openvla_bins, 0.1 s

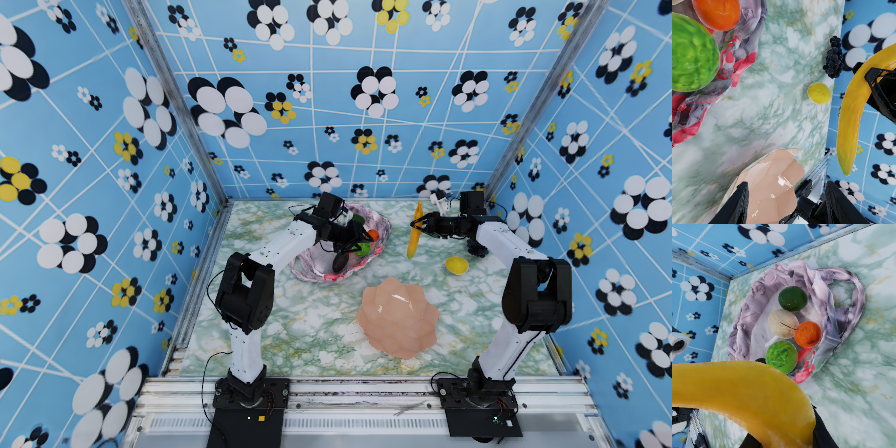R 267 5 916, -72 -1 70, 67 28 69, 24. L 89 61 869, 77 29 56, 62 -53 -58, 53. Camera 888, -1 -64 -77

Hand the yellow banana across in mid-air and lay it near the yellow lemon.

136 127 136 124 140 124 0 129 128 132 130 114 130 144
